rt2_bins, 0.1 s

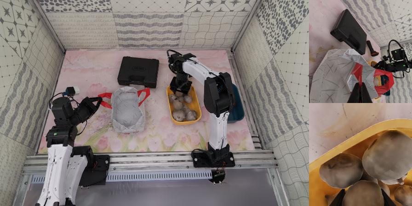R 349 -164 68, -6 -5 -100, -42 -91 7, 47. L 229 229 218, 80 -48 -37, 4 -57 82, 4. Camera -188 4 925, 49 -3 -87, -3 -100 1

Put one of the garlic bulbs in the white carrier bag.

0 128 129 139 129 127 130 137 128 128 128 128 128 128 254
